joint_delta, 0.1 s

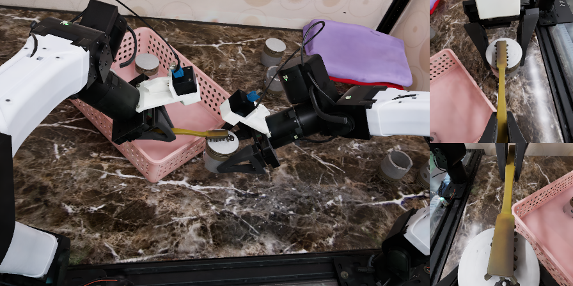R joints 43 81 45 -10 -39 -33, 187 13 135, -4 83 -56, 100 4 -1, 55. L joints -19 68 54 -55 44 66, 193 112 180, 1 -74 -67, -100 4 -6, 10. Camera -251 195 703, 61 -23 -76, -13 -97 19

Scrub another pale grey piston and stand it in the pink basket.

R499496500501505505459 L496507495479481510490
